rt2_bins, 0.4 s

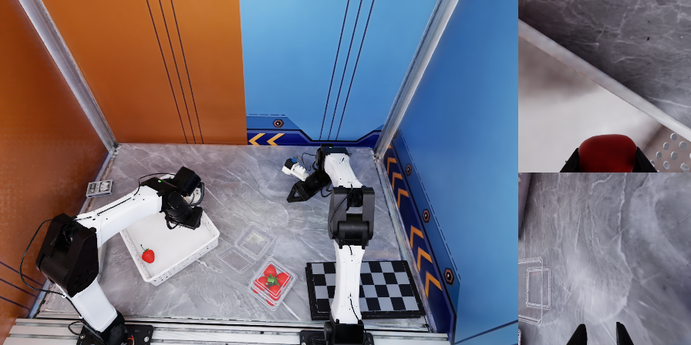R 438 -196 80, -6 63 -77, 72 -51 -47, 23. L 326 134 89, 19 -10 -98, -29 -95 5, 38. Camera -141 -108 920, 64 3 -77, 3 -100 -1

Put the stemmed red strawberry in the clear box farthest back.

0 128 128 128 128 128 128 195 126 80 154 119 135 156 183
